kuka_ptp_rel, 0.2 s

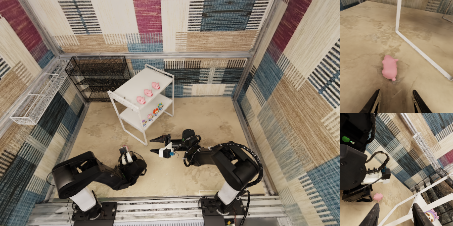R joints 34 95 33 61 -55 -49, 243 22 201, 3 100 -1, 68 -1 74, 47. L joints -54 98 19 26 -59 -53, 270 177 33, 87 24 -43, 31 -95 9, 42. Camera -117 -60 898, 63 -1 -78, -3 -100 -1

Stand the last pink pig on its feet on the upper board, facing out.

R: PTP_REL {A1 -0.19, A2 -0.68, A3 -0.30, A4 -0.64, A5 -0.30, A6 -0.87}
L: PTP_REL {A1 0.23, A2 0.23, A3 -0.45, A4 1.72, A5 0.27, A6 1.13}
L: GRIP(43.0)
